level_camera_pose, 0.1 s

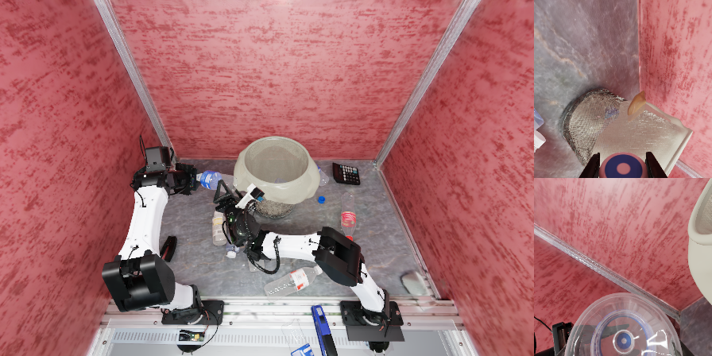R -130 580 446, -31 -22 92, 41 85 34, 57. L -243 609 510, 33 67 67, 11 -73 67, 29. Camera 882, 1 77 64, 100 -1 0
R467645362469478592541585534057 L439652378533567567511427567029

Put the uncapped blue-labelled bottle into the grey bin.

R466647360460468585548572550016 L439656375527584546525447581000
